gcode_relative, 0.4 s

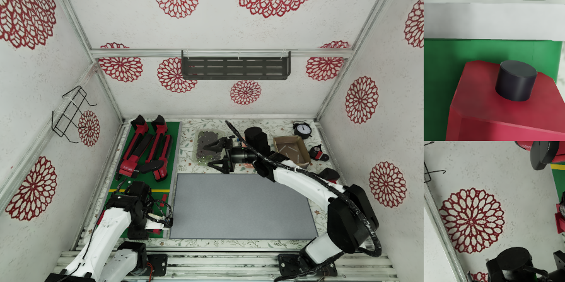R 305 49 268, 15 96 -25, -33 -19 -92, 70. L 114 294 56, 2 0 -100, -100 0 -2, 58. Camera -133 32 892, 63 1 -77, 0 -100 -1

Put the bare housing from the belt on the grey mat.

T1 G91 G1 X0.0 Y0.0 Z0.0 A0.0 B0.0 C0.0 S69.9
T2 G91 G1 X0.0 Y-0.2 Z2.6 A0.0 B-0.2 C-0.1 S0.0
